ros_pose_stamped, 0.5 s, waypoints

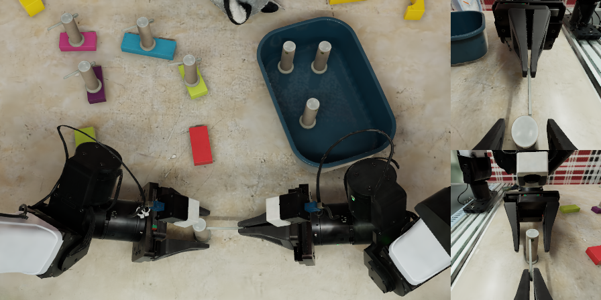R 185 -29 63, 0 98 -21, 100 0 1, 3. L 189 40 41, -1 -91 -41, -100 2 -2, 43. Camera -2 0 853, 36 0 -93, 0 -100 0
right_pose: {position: {x: 0.1851, y: -0.0287, z: 0.0632}, orientation: {x: -0.547, y: -0.551, z: -0.448, w: 0.443}}
right_gripper: {position: 0.0031}
left_pose: {position: {x: 0.1886, y: 0.0402, z: 0.0412}, orientation: {x: 0.584, y: -0.604, z: 0.384, w: 0.384}}
left_gripper: {position: 0.0428}

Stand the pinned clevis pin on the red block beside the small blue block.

right_pose: {position: {x: 0.1835, y: -0.0295, z: 0.0631}, orientation: {x: -0.548, y: -0.547, z: -0.451, w: 0.444}}
right_gripper: {position: 0.0000}
left_pose: {position: {x: 0.1836, y: 0.0436, z: 0.0355}, orientation: {x: 0.590, y: -0.603, z: 0.374, w: 0.385}}
left_gripper: {position: 0.0437}
